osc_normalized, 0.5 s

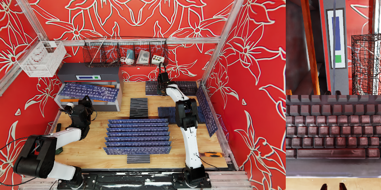R 591 -208 65, 57 -1 -82, -4 -100 -1, 15. L 423 297 207, 98 21 -6, 7 -8 99, 2. Camera -125 -60 873, 64 1 -76, -1 -100 -2

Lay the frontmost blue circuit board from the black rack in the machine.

[0.000, 0.000, 0.000, 0.000, 0.000, 0.000, 0.65, 0.217, 0.115, -0.128, -0.052, 0.007, 0.078, 1.00]
